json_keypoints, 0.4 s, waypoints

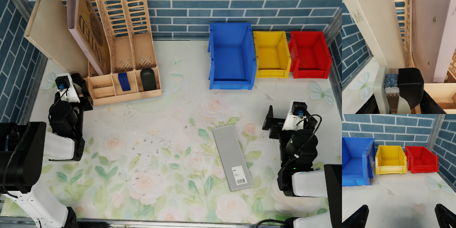R 364 -330 107, 97 -15 -19, -14 -99 8, 88. L 445 345 117, 97 19 -13, 19 -98 -1, 52. Camera -26 -11 837, 45 5 -89, 3 -100 -4
{"right": {"points": [247.8, -311.2, 130.1, 371.7, -276.0, 102.8, 356.4, -383.0, 111.1]}, "left": {"points": [328.1, 322.6, 131.7, 451.7, 309.8, 116.3, 438.4, 380.1, 117.1]}}

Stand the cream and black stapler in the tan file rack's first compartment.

{"right": {"points": [226.9, -299.5, 151.1, 332.5, -261.2, 82.5, 323.6, -368.5, 94.4]}, "left": {"points": [338.5, 325.4, 132.0, 460.9, 317.2, 115.4, 449.8, 377.2, 116.1]}}
